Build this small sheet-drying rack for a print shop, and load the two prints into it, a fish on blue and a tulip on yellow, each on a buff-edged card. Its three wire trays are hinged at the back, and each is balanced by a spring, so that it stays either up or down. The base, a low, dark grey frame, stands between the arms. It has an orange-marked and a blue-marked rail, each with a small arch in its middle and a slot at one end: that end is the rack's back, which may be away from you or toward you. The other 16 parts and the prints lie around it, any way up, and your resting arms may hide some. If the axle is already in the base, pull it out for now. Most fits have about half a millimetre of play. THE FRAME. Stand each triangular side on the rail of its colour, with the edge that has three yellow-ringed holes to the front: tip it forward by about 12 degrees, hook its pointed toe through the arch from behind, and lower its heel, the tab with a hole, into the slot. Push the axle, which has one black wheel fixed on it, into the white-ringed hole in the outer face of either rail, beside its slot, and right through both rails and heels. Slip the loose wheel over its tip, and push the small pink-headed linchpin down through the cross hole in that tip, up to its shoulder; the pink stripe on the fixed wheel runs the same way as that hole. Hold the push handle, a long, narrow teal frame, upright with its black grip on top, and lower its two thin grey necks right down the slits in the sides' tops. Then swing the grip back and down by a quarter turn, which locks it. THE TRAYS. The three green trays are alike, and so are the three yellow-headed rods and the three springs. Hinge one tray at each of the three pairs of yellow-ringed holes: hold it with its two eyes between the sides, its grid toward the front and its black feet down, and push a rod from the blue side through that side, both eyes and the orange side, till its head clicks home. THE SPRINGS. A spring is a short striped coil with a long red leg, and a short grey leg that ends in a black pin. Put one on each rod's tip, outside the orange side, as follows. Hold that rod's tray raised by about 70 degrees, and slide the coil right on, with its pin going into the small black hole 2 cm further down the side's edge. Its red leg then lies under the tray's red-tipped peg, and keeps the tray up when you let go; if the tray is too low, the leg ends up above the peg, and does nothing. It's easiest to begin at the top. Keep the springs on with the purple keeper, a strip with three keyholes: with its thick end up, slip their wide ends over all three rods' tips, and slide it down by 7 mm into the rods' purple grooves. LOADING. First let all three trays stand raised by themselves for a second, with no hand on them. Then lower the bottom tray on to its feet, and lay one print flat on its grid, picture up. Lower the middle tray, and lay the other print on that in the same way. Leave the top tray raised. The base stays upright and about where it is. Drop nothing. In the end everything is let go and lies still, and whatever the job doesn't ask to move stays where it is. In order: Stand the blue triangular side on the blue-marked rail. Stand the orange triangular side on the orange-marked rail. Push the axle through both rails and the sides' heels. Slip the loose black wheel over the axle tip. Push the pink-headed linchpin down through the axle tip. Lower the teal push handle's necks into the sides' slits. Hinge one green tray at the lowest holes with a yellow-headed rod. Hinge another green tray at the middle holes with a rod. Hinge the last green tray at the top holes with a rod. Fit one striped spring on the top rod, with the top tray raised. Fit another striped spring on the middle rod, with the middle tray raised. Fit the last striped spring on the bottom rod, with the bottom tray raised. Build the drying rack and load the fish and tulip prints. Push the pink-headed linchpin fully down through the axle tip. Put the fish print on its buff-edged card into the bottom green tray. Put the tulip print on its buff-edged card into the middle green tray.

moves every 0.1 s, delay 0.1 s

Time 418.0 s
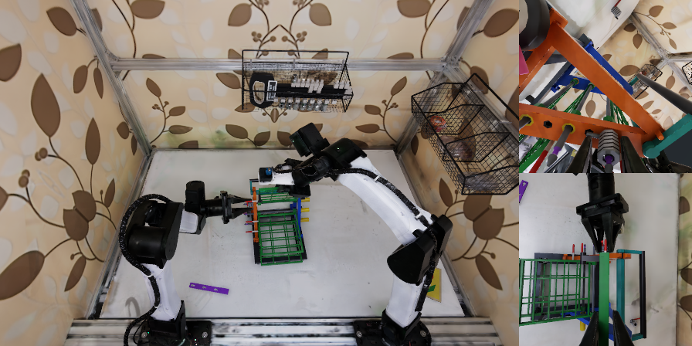C551 R514661367448582524491467594012 L493695375597513521494429570022

R497506493510500501500 L497499500
R497506494507500500500 L497498500
R497506498504500500500 L498498499
R497507499 L499498499
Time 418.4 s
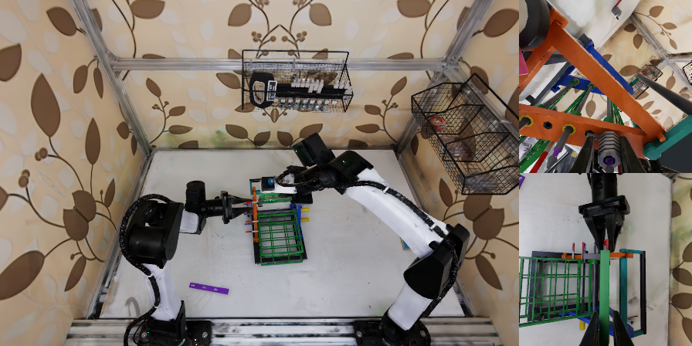C551 R515662364448581528490462592012 L493695375597513521494429570022

R497507500501500499508 L499499499
R497506501501500499508 L499499499
R496505501 L499499499
R496505501
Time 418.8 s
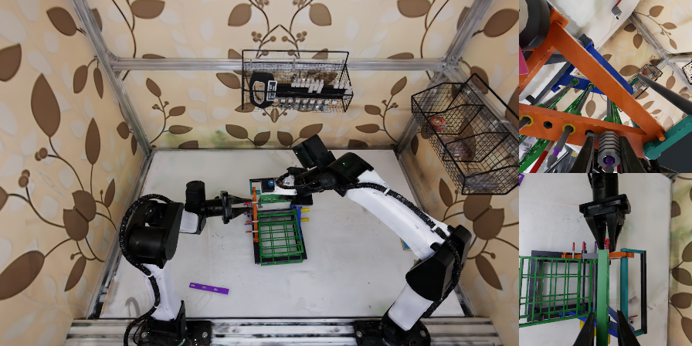C551 R515662363448581528490461592019 L493695375597512521494429570022

R496505501
R497505501
R499506501
R499505501
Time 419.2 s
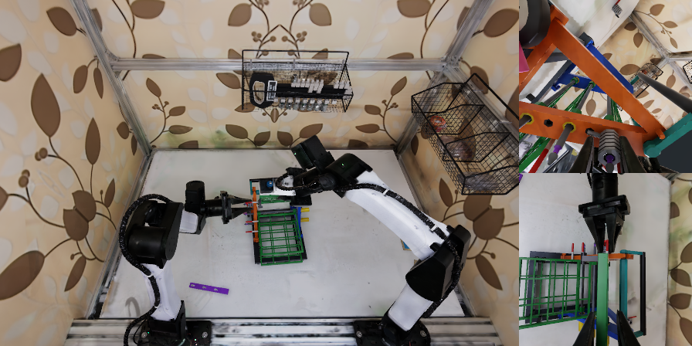C551 R514663363448580529490460591019 L493694375597512520494429570022

R499503501
hold
hold
R505499497498500499500 L494501497500501500500
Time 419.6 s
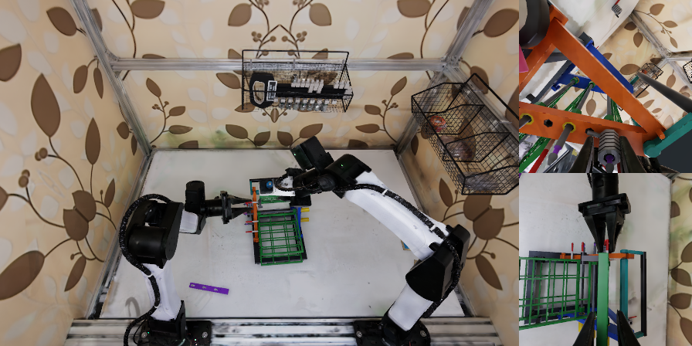C551 R514663364448580529490460591019 L493694375597512520494429570022

R510497493497500498500 L488502493499502500500
R515490492498500498500 L481503491
R519482491499499498500 L479503489498502501500
R524471504506500498500 L477502492501500503500
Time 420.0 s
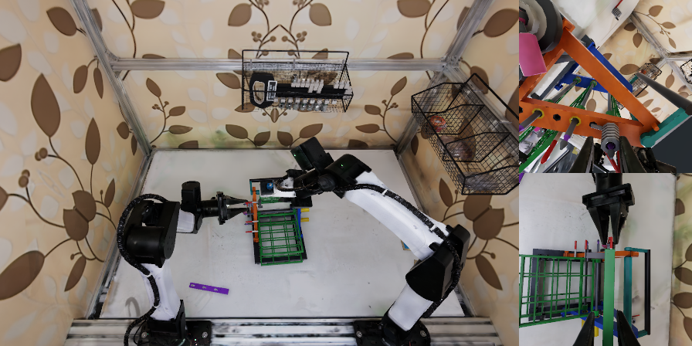C551 R516664362450582527489463592019 L487695375597512520494428570022

R529462518512502498500 L477502495503498505500
R539459536517505496500 L478495505514494512500
R544461547520507494500 L480489512524491519500
R551462552521509491500 L480483516531490527500
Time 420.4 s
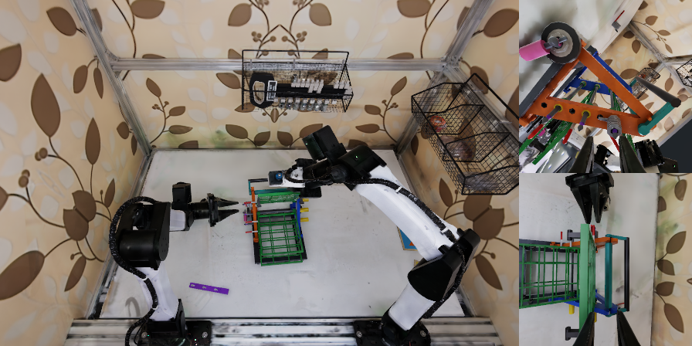C551 R524652371452578541493450586019 L480696375595517526496423564022

R554466553521509489500 L478481517535489533500
R555470553519509489514 L475482514535490537500
R555474552517510489514 L472483509533491539500
R549487553511508493508 L469485504531493541500
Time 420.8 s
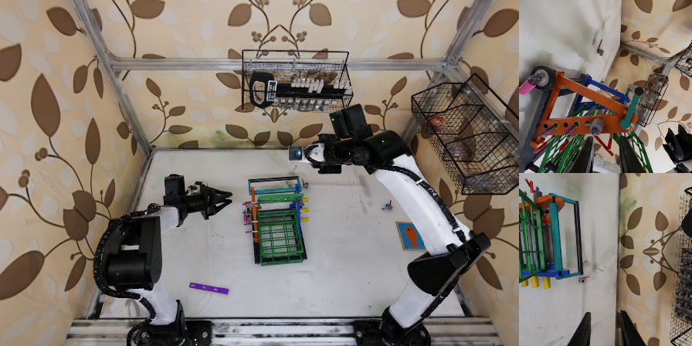C551 R540641387463570561498434575032 L474688380584532544518408534022

R542498554507505496500 L466484500530494543500
R525525550497501503500 L464484495528496545500
R508547544489496509500 L463483491526498547500
R496563535483493513500 L461482486523500548500
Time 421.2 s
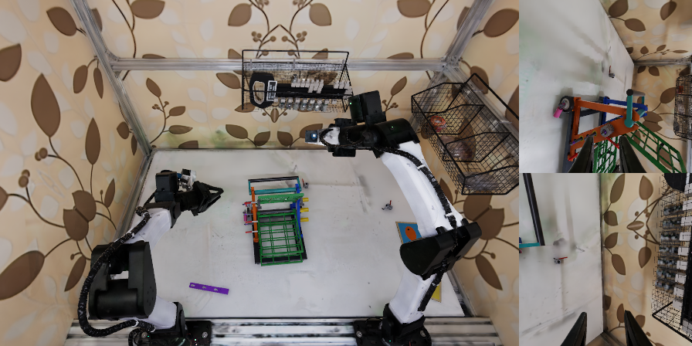C551 R551650404467573560503437578033 L464681378564549560557418506022

R491567530481492516500 L459482482521501550500
R493566525481494518500 L457482475518502551500
R496565521481495519500 L456482471516503552500
R499566517480497521500 L457481468513504550500
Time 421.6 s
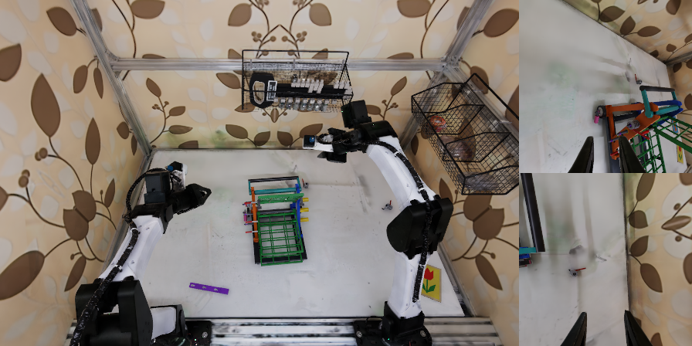C551 R550670412456578545507454588033 L455675373544559568584446493022

R501570513478497522500 L458481466511504549500
R504573507476498523500 L463481468508503543500
R506575503476499523500 L468482470506503537500
R507566499478501521500 L475483477505501528500
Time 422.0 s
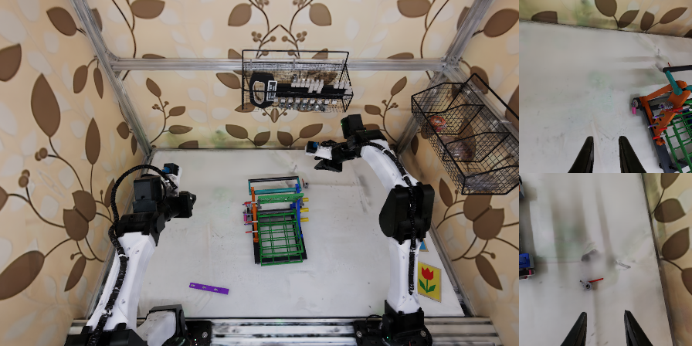C551 R552694416443578527513476596033 L446669364523564573597484484022

R508558496480502519500 L480485482504500521500
R508546494484502515500 L487488489504499512500
R508538493486502511500 L492488495503498506500
R505524492490501508500 L494490498503498504500
